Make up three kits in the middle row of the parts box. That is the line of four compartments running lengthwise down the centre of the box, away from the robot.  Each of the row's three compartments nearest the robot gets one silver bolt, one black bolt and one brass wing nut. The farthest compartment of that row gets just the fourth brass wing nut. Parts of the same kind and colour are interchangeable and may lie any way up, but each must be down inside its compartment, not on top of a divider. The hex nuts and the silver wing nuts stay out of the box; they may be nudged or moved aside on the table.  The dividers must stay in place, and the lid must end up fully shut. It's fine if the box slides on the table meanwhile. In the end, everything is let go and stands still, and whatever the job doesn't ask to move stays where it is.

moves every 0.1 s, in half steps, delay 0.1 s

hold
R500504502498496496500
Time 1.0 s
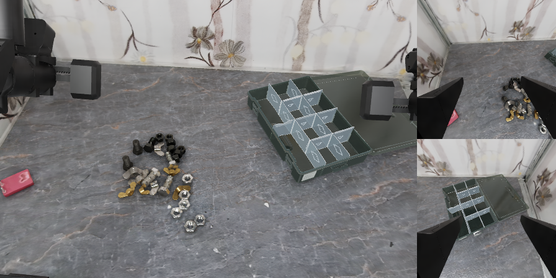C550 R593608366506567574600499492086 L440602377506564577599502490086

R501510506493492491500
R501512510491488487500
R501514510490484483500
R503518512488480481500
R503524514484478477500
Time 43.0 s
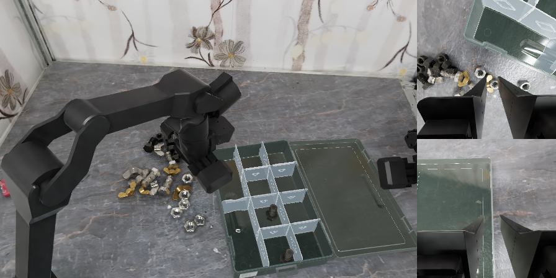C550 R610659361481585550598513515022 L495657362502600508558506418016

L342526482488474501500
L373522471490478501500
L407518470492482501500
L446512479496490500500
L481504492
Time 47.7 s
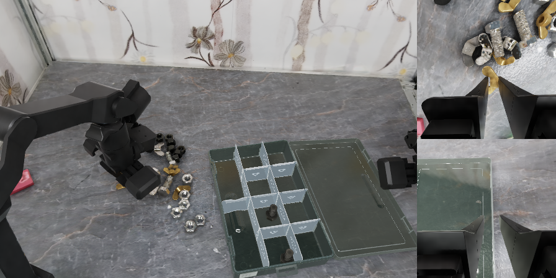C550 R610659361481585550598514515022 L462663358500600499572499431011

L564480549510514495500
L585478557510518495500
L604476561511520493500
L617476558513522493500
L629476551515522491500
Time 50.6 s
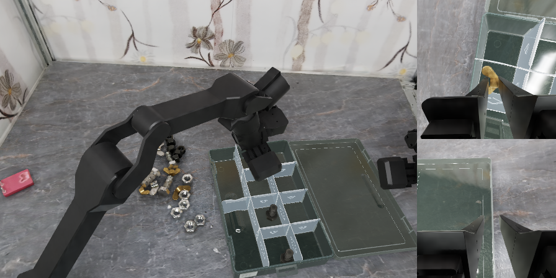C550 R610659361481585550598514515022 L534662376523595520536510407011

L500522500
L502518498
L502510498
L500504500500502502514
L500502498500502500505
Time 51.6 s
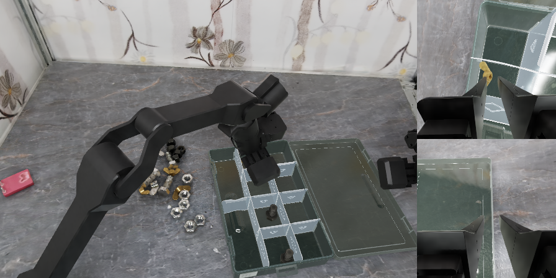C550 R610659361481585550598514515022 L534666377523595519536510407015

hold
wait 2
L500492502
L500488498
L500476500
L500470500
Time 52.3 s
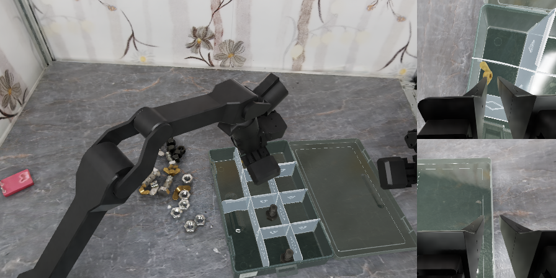C550 R610659361481585550598514515022 L534664377523595519536510407015

L500476500
L500476500
L500474498
L500472498
L498470500
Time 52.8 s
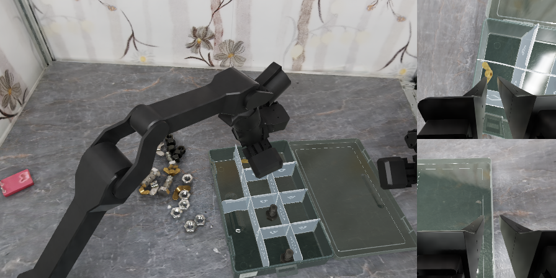C550 R610659361481585550598514515022 L534658377523595520536510407015

L500474500
L498488502
L498498500
hold
hold
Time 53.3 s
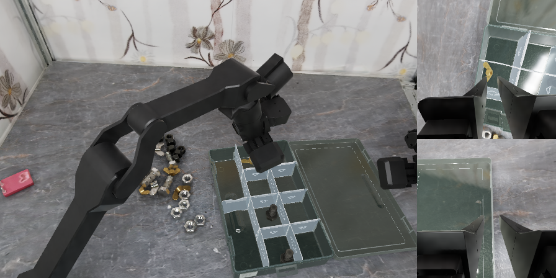C550 R610659361481585550598514515022 L534654376523595519536510407015

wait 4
L488502501498494502500
L458502502490478503500
L416506499482460506500
L379510491476442506500
L360510478475430508500
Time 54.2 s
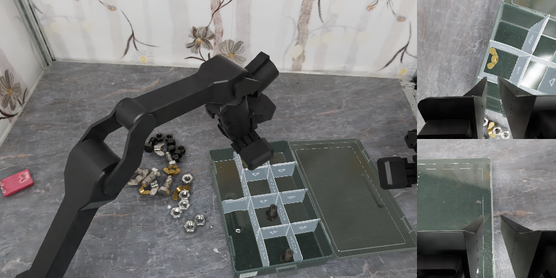C550 R610659361481585550598514515022 L522654376517597516553505415015

L350514465473424510500
L357512454475426510500
L373514449477432510500
L401512452483448510500
L441508469491468507500
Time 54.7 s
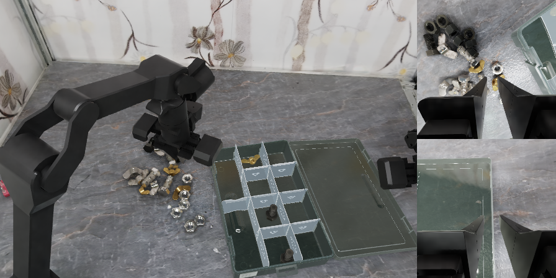C550 R610659361481585550598514515022 L488656367503600502592498461015

L475502488496486502500
L496500496
hold
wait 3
L500512500500500500509
L500524500500500500509
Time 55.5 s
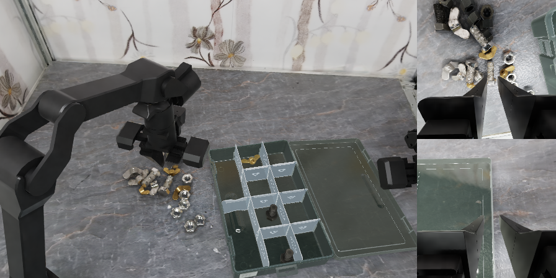C550 R610659361481585550598514515022 L483657364501600499595499470017

L498530500500500500505
L500520500
L502518500
L500524498
L498528498
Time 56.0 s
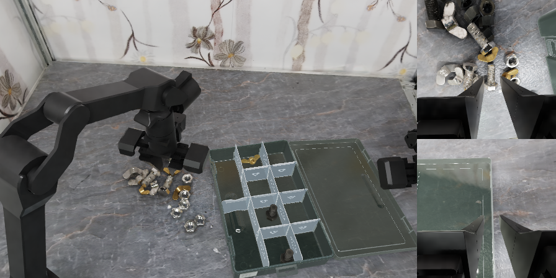C550 R610659361481585550598514515022 L483663364501600500595499470024

L500526498
L500524500
L500522500
L500522500
L500522500
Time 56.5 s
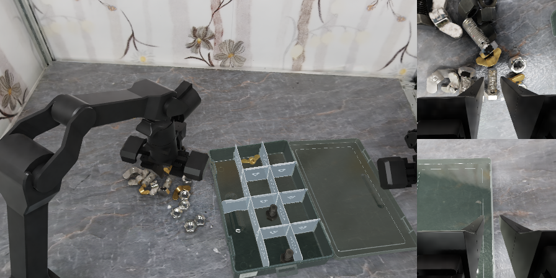C550 R610659361481585550598513515022 L483668364501600500595499470024

L500522498
L498514498
L500510498
L500504500500500500494
L498504500500500502494
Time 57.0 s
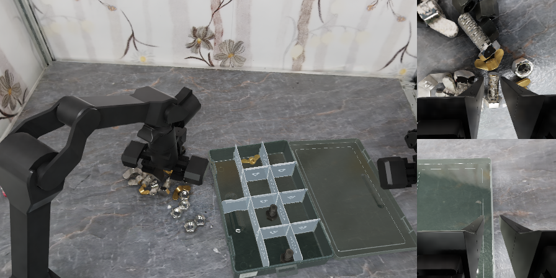C550 R610659361481585550598513515022 L483672364501600500595499470022

L500500500500500500489
L500500498498500500491
L500500498498500500491
L500500500500500500492
L500500502500500500495
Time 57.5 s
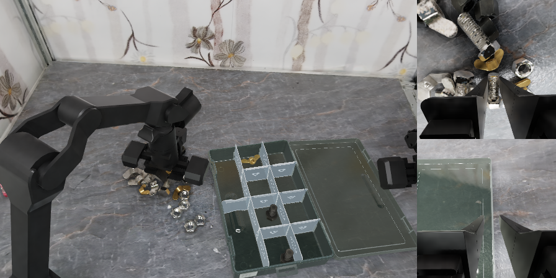C550 R610659361481585550598513515022 L483672364501600499595499470012

L500500500500500500495
L500490498500500500504
L498482498
L500472500
L502468504
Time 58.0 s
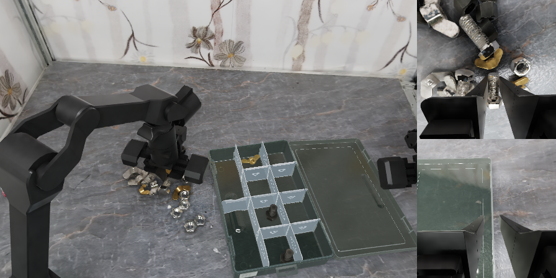C550 R610659361481585550598513515022 L483670364501600499595499470012

L500472502
L500472502
L500470500
L502468500
L500468500
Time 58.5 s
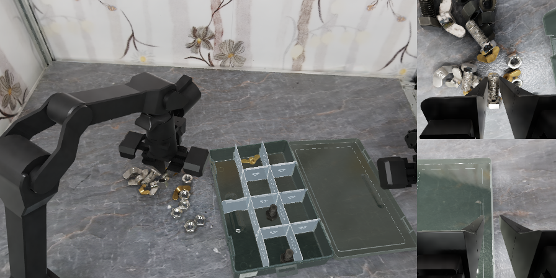C550 R610659361481585550598513515022 L483663364501600499595499470012

L500472502
L500486502
L500494502
hold
hold
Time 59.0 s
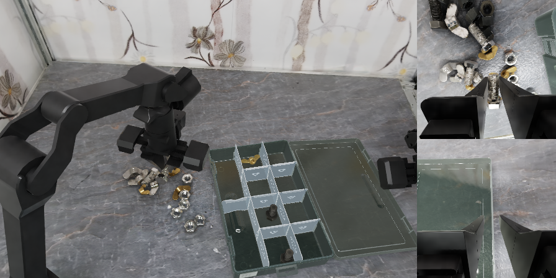C550 R610659361481585550598513515022 L483659364501600499595499470012

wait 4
L512498503502508500500
L541490512508528501500
L584482521516554503500
L622474521522576504500
L650470513525588506500
L664468496529592508500
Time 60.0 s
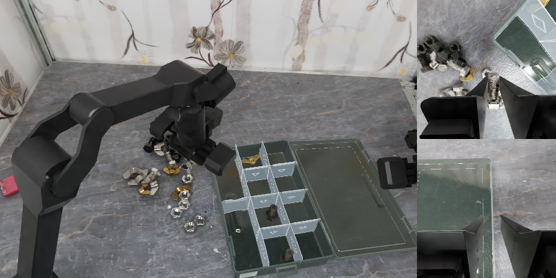C550 R610659361481585550598513515022 L502655368502599510576506435012

L663470478529590508500
L644472467527580508500
L613478466523564506500
L568486476514538505500
L525496490506514503500
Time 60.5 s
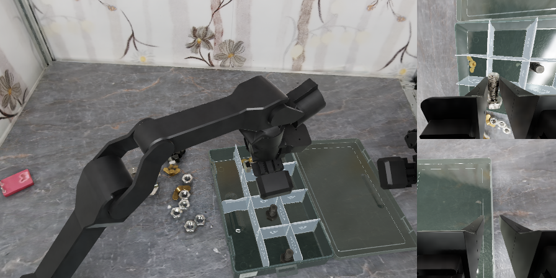C550 R610659361481585550598513515022 L538650360510595528515527405012

L504500500
hold
hold
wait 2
L498512500
L496526502
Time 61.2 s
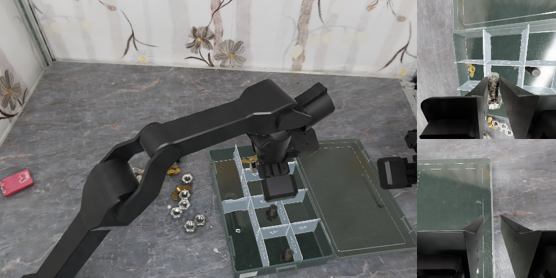C550 R610659361481585550598513515022 L538650360509595529515527405012

L498518502
L500516502
L500522502
L500528502
L500530500
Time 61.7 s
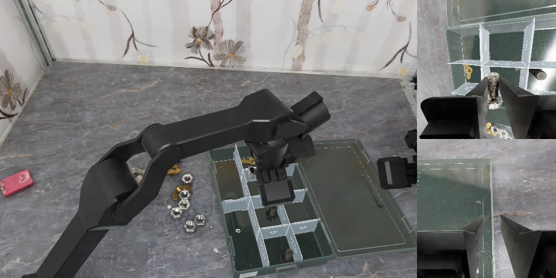C550 R610659361481585550598513515022 L538656361509595529515527405012

L500530500
L502528498
L502526502
L500528502
L500530500
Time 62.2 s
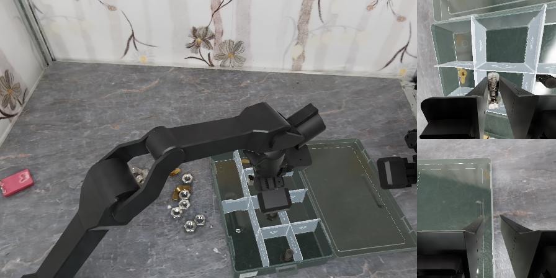C550 R610659361481585550598513515022 L538663361509595529515527405012

L502530500
L502520498
L500514502
L500506500500500500514
L502502500500500498505
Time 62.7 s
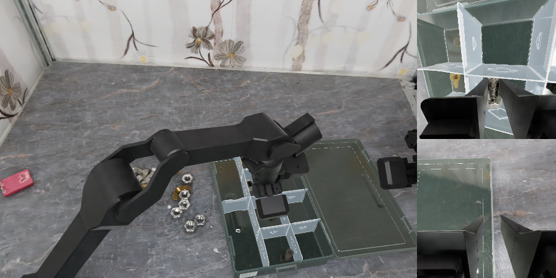C550 R610659361481585550598513515022 L538668361509595529515527405014

hold
L500500500500500500493
L498500500498500500506
hold
hold
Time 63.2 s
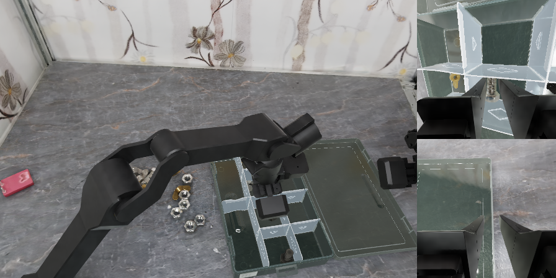C550 R610659361481585550598513515022 L538668361510595529515527405017

hold
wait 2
L500494500
L500486500
L500476500
L500470498
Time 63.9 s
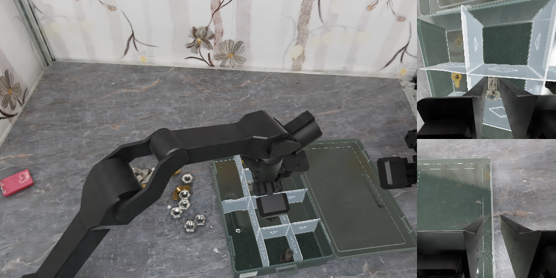C550 R610659361481585550598513515022 L538666361510595528515527405016

L500466498
L498478500
L500480500
L500474500
L498470500
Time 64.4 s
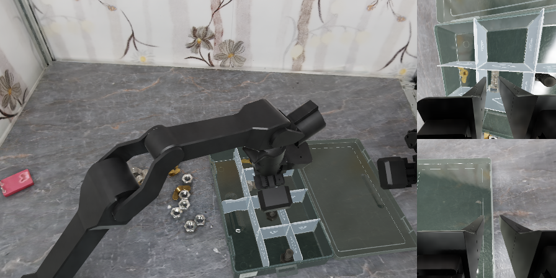C550 R610659361481585550598513515022 L538660361510595528515527405016

L498468498
L500468500
L500478500
L500492500
hold
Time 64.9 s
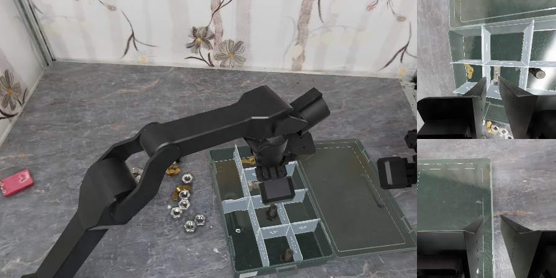C550 R610659361481585550598513515022 L538653361510595528515527405016

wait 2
L487500513498494500500
L452504544492476501500
L399508587484450499500
L351510613478428496500
L319508614475414494500
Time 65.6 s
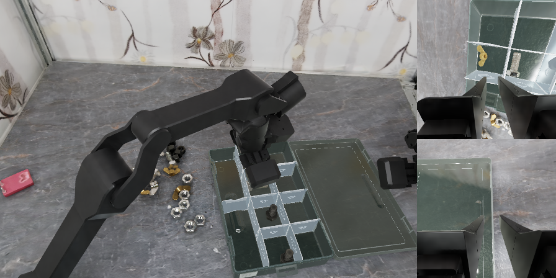C550 R610659361481585550598514515022 L525654372504597523536520409016

L298508604473408494500
L300506580473410492500
L320502556477416490500
L356500533481434494500
L413500514490460497500
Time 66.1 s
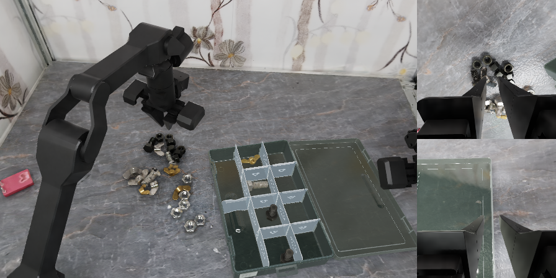C550 R610659361481585550598514515022 L474655395500600502593501462016

L466500503496484498500
L496500500
hold
hold
hold
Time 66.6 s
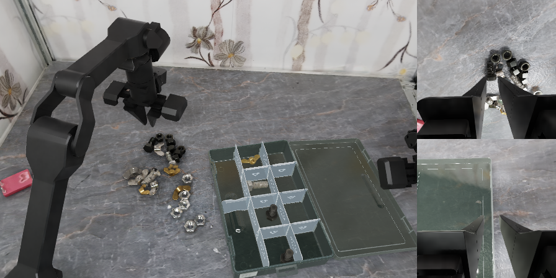C550 R610659361481585550598514515022 L470655395501600500595499468016

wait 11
L500512500
L498524500
L500530498
L500520498
L500518498
L500524500500498500500
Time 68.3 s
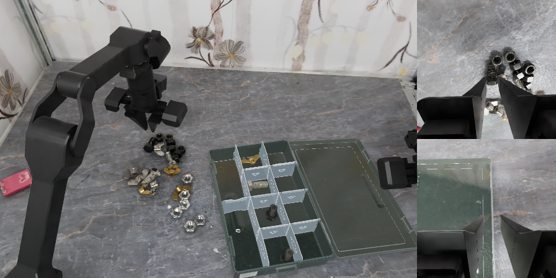C550 R610659361481585550598514515022 L470660395501600500595499468016

L500532498
L500520498
L502516498
L502520500
L502524500
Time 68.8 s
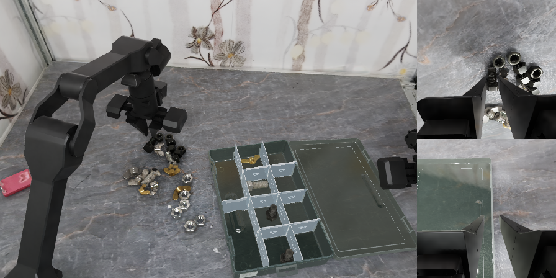C550 R610659361481585550598514515022 L470666395501600499595499469016

L500526500
L500524498
L498522500
L498516500
L500512498
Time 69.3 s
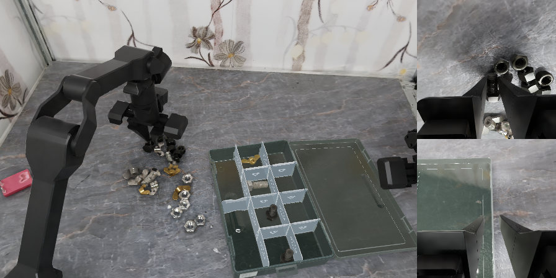C550 R610659361481585550598514515022 L470671395501600500595499469016

L500504498500500500494
L500502500500500500494
L500502498500500500491
L500500500500500500495
L500502498498500500492
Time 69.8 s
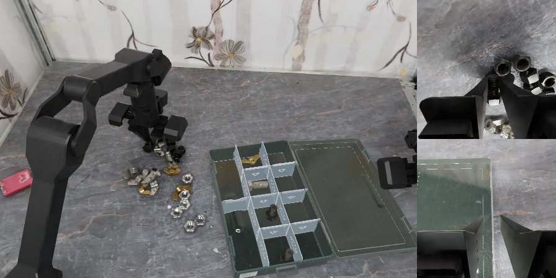C550 R610659361481585550598514515022 L470672395501600500595499469013

L500500500500500500495
L500502500500500500495
L500490498500500500504
L500478500
L502472500
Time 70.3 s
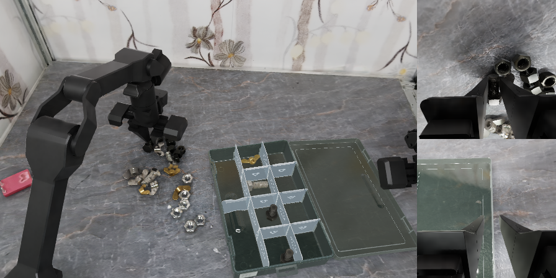C550 R610659361481585550598514515022 L470671395501600499595499469013

L500466502
L500468500
L500478500
L500478502
L500472500
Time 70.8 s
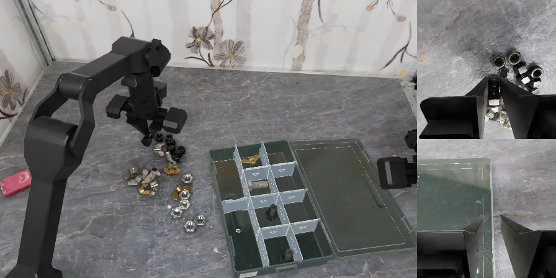C550 R610659361481585550598514515022 L470665395501600499595499469013

L500468500
L500468500
L500468500
L500480502
L500492500
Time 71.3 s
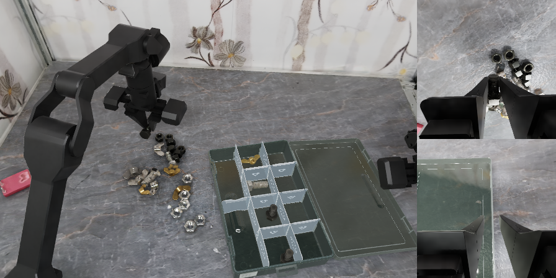C550 R610659361481585550598514515022 L470658395501600499595499469013

hold
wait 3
L522498496502508498500
L577494483503530492500
L647486461509558485500
L705478430512584479500
